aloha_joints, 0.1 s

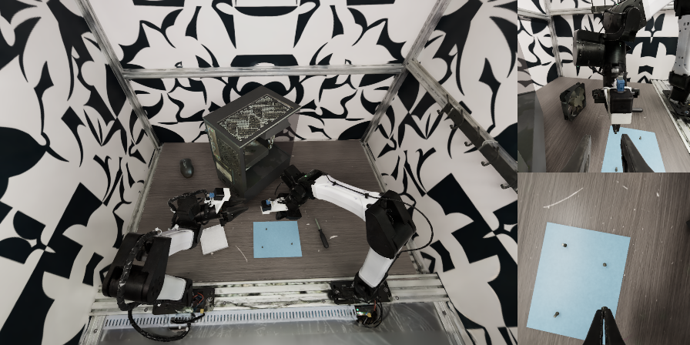R joints 35 104 75 -52 -24 -63, 261 -38 99, -11 43 -90, 98 18 -3, 3. L joints -10 84 22 64 68 -1, 262 97 206, 19 -98 -1, -98 -19 0, 30. Camera -105 68 887, 60 -4 -80, -5 -100 1
[-0.167, 1.466, 0.389, 1.114, 1.186, -0.011, 0.32, 0.615, 1.813, 1.312, -0.902, -0.426, -1.098, 0.03]

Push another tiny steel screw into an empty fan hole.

[-0.167, 1.466, 0.389, 1.114, 1.186, -0.011, 0.32, 0.571, 1.758, 1.272, -0.766, -0.703, -1.089, 0.00]
